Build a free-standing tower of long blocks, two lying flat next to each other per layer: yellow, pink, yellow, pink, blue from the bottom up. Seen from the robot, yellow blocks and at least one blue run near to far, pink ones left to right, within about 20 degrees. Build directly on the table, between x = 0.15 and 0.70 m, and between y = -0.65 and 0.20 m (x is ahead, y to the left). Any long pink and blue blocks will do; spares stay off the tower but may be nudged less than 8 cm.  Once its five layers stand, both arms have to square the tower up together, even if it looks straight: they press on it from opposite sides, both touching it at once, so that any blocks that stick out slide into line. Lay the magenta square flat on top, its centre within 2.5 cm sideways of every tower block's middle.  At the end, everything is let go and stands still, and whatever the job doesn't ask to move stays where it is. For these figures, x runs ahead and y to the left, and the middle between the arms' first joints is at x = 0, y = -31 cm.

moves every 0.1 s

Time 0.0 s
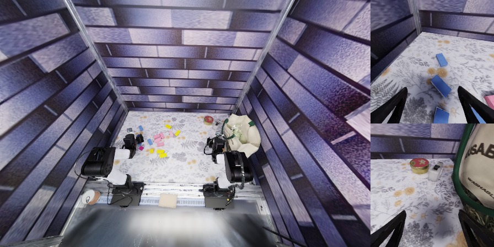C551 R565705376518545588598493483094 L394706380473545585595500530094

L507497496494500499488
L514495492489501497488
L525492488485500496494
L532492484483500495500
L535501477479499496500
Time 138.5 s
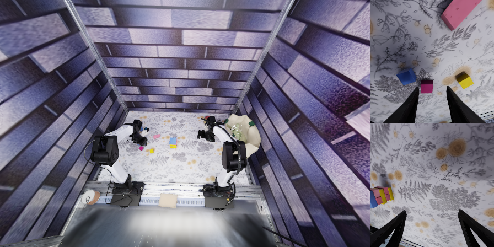C551 R536702371473595518596529494093 L413715362507600504593494462052

R502501501 L479505479495503509500
L479502479494503508500
L480501479494502508500
L480501478494502508500
L480501478494502508500
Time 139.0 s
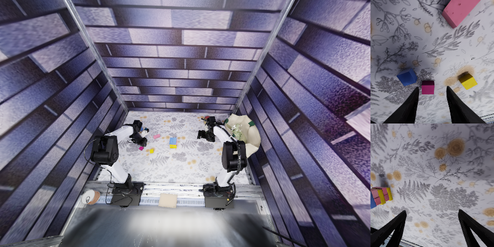C551 R537702371474595517596528494093 L412715361506600504592496461052

L482500480494501507500
L487500485495500505500
L493500491497500503500
R499499502 L497501494
L499500497
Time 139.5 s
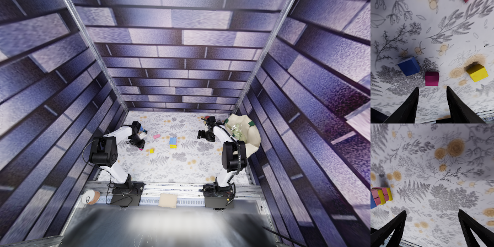C551 R537702371474595518596528494093 L408715357500600499592499460052

hold
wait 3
L500506501500502500500
L499511501500503500500
L499515501501504500500
L499513503501503500500
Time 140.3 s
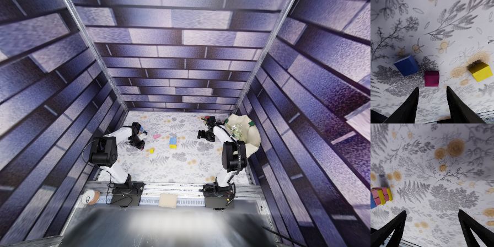C551 R537702371474595518596528494093 L407717355500600498591499458052

L499513504
L500512506
L500515504
L500515503
L500516503
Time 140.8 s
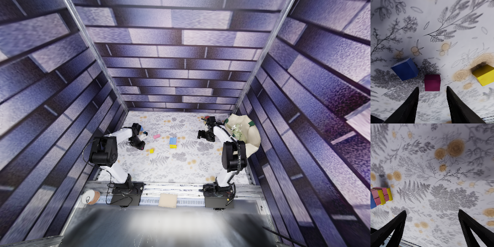C551 R537702371474595518596528494093 L407719356500600500590500457052

L500516503
L500513503
L500511502
L500509502
L500509502
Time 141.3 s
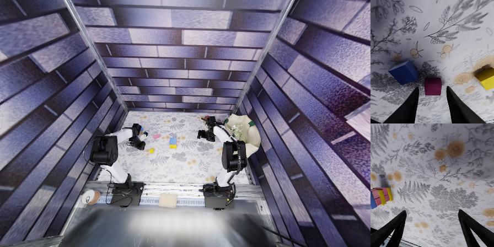C551 R537701371474595518596528494093 L407721356500600501590500457052

L500509501
L500509501
L500507500
L500504500
hold
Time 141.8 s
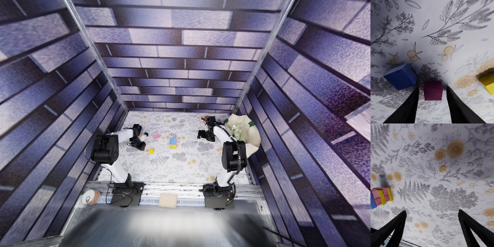C551 R537701371474595518596528494093 L407723356500600499590500457052

hold
hold
hold
hold
L500500500500500500468
L500500500500500500468
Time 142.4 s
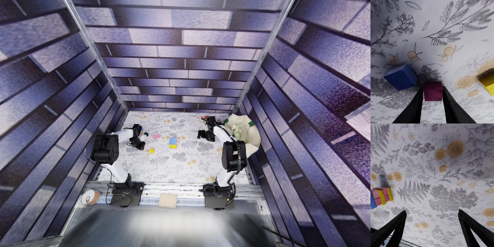C551 R537701371474595518596528494093 L407723357500600500590500457032

L500500500500500500484
L500500500500500500494
L500500500500500500494
L500500500500500500494
L500490500500500500474
L500480500
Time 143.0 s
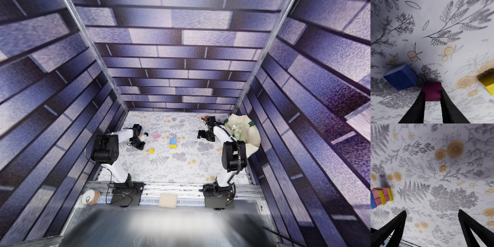C551 R537701371474595518596528494093 L407723356500600499590499457027

L500469500
L500459503
L513459506502498500490
L525465506502495500490
L536473504501493500490
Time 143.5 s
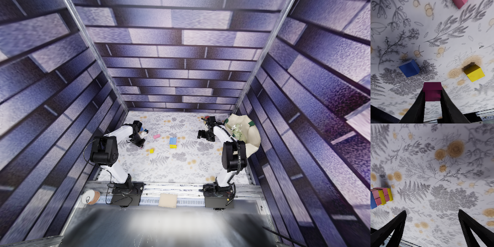C551 R537701371474595518596528494093 L411714358500600499590500457027

L541477503500491499490
L540477504500489499490
L539478506501487499490
L540482505500487499490
L540485503499487500490
